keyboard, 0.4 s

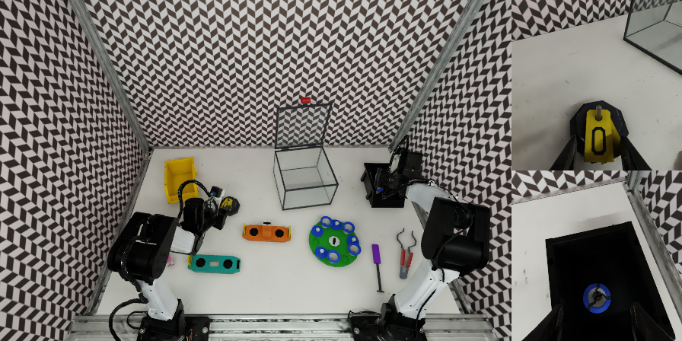R 481 777 593, 16 72 68, 97 0 -23, 59. L -128 826 507, 42 46 78, 88 0 -47, 41. Camera 886, -1 77 63, 100 1 0

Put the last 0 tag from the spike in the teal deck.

L> x19
